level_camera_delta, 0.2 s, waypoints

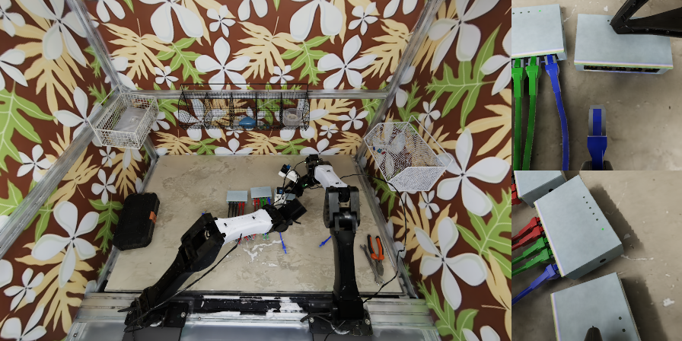R 121 840 592, -72 69 7, 34 26 90, 0. L 86 822 470, 7 74 67, 100 -3 -7, 6. Camera 886, -1 76 65, 100 2 0

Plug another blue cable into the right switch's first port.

R500497501501501499500 L499539521497501503494
